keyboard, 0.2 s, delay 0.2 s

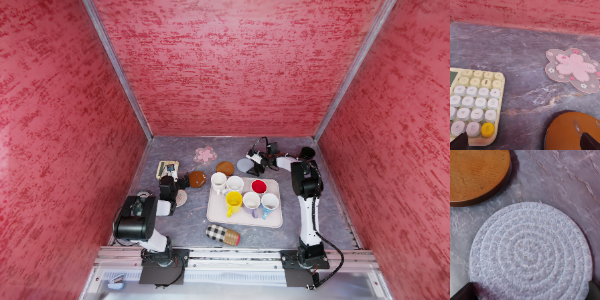R 157 915 640, -67 69 28, 39 0 92, 93. L -257 843 533, 1 37 93, 100 -9 2, 95. Camera 928, 0 76 64, 100 0 0

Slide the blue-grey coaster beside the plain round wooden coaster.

R> a9 f3 w14 k1 e7
